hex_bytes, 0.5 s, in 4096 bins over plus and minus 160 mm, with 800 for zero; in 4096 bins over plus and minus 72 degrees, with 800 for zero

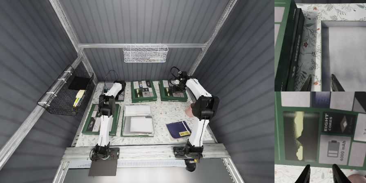R 380 672 538, 0 97 26, 100 1 -1, 36. L -267 730 505, -64 77 -1, -1 0 100, 29. Camera 798, 0 78 63, 100 1 0

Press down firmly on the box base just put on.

77B7D889F80C7D081298F800800800800800800AC5
